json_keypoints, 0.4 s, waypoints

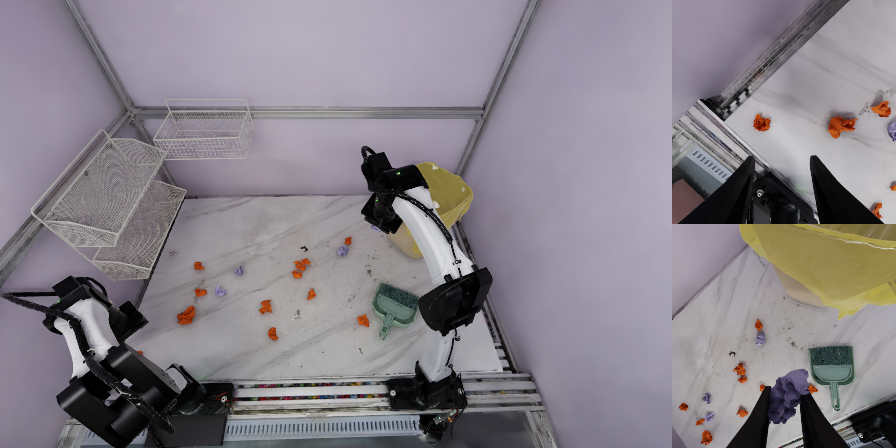R 377 -196 272, 34 -7 -94, -56 -81 -14, 26. L 141 470 120, 13 15 -98, 74 -67 0, 52. Camera -130 -48 897, 63 -3 -78, -3 -100 2
{"right": {"points": [336.1, -187.7, 384.2, 389.5, -176.7, 274.9, 363.5, -214.4, 268.2]}, "left": {"points": [125.3, 452.2, 237.6, 167.8, 446.4, 120.0, 114.4, 494.3, 120.2]}}

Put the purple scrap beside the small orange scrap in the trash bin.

{"right": {"points": [398.0, -308.4, 421.9, 466.0, -292.9, 321.9, 450.9, -332.6, 314.7]}, "left": {"points": [125.3, 452.3, 237.7, 168.0, 446.1, 120.0, 114.3, 494.4, 120.1]}}
